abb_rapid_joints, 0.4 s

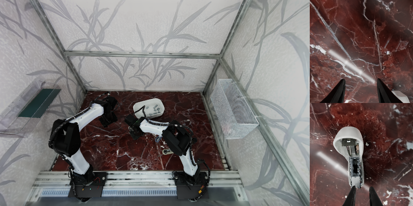R joints 53 118 83 -41 4 13, 274 39 37, 21 16 -96, 63 -78 1, 20. L joints -16 101 76 -61 -8 -55, 327 230 96, 10 11 -99, 63 -78 -3, 50. Camera -130 -64 901, 63 -2 -78, -1 -100 3
T_ROB_R: MoveAbsJ [52.6,117.7,82.9,-40.5,4.1,12.9], vmax, fine, tool0;
T_ROB_R: g_MoveTo 19.5;
T_ROB_L: MoveAbsJ [-16.2,101.1,75.8,-60.8,-8.1,-55.4], vmax, fine, tool0;
T_ROB_L: g_MoveTo 49.9;

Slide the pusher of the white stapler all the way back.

T_ROB_R: MoveAbsJ [52.5,117.2,82.6,-39.3,4.0,12.8], vmax, fine, tool0;
T_ROB_R: g_MoveTo 18.6;
T_ROB_L: g_MoveTo 50.1;
